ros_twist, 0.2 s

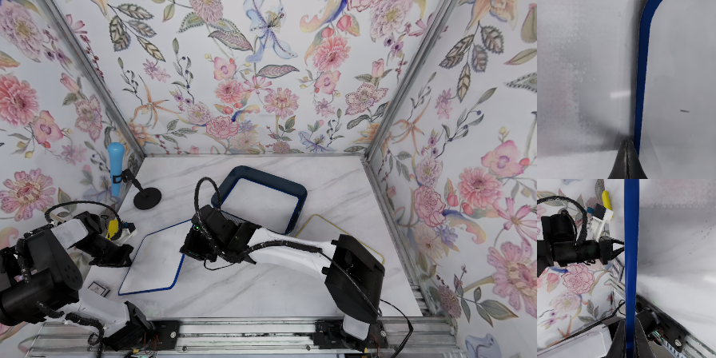R 190 182 173, 7 81 -58, -5 -57 -82, 6. L 206 430 13, -2 -15 -99, -8 -99 15, 0. Camera -62 -58 794, 64 -1 -77, -1 -100 0

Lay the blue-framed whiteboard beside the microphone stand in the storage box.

right_twist: {linear: {x: 0.000, y: -0.002, z: 0.000}, angular: {x: 0.00, y: 0.00, z: 0.00}}
right_gripper: {position: 0.000}
left_twist: {linear: {x: 0.002, y: 0.001, z: -0.002}, angular: {x: -0.01, y: 0.00, z: -0.01}}
left_gripper: {position: 0.000}
